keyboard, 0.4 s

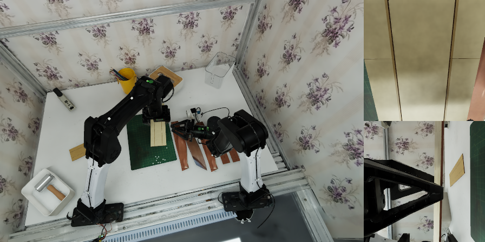R -45 757 406, -99 2 17, 1 100 -2, 28. L -119 760 435, -1 100 -2, 100 2 9, 66. Camera 877, -1 86 51, 100 1 0

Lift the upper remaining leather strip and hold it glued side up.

R> x1 L> x5
